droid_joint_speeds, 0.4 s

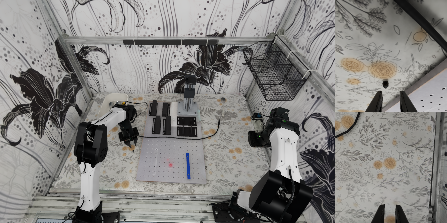R joints -32 74 66 -65 -8 -23, 242 -427 174, 34 -4 -94, -12 -99 0, 12. L joints -18 128 100 -74 11 -35, 352 164 39, -23 -10 -97, 33 -94 2, 24. Camera -128 -11 869, 65 -3 -76, -7 -100 -2

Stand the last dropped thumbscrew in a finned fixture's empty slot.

[0.00, 0.00, 0.00, 0.00, 0.00, 0.00, 0.87, 0.00, -0.01, -0.01, 0.01, -0.01, 0.00, 0.72]
